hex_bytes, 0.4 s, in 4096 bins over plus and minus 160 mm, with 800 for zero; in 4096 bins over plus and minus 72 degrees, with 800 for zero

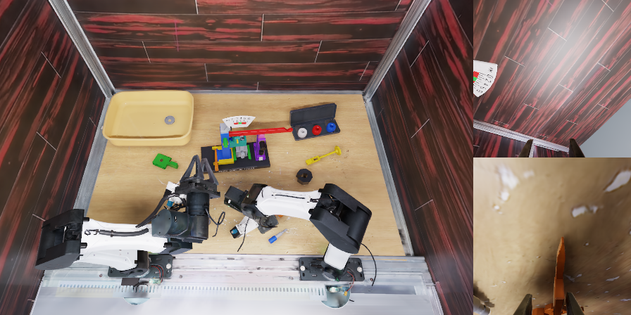R 91 960 294, 23 96 14, -48 -2 88, 27. L -101 642 348, 0 -12 99, -57 -82 -10, 28. Camera 981, -1 87 49, 100 1 0

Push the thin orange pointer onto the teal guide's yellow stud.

808807805800800800B97800800800800800800B1F
